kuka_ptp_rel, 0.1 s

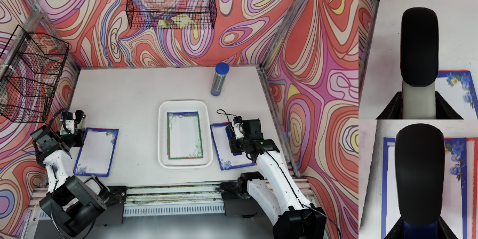R joints 4 47 27 -44 -3 -4, 200 -282 82, 45 8 -89, 15 -99 -2, 38. L joints 41 58 28 -18 31 34, 261 415 123, 77 -1 -63, -6 -100 -5, 38. Camera -128 -10 900, 49 -3 -87, -3 -100 1

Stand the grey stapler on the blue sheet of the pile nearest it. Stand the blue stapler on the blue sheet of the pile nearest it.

R: PTP_REL {A1 0.05, A2 0.19, A3 -0.50, A4 0.60, A5 0.22, A6 0.06}
R: GRIP(19.7)
L: PTP_REL {A1 4.34, A2 0.28, A3 1.31, A4 -7.05, A5 3.02, A6 8.67}
L: GRIP(20.6)
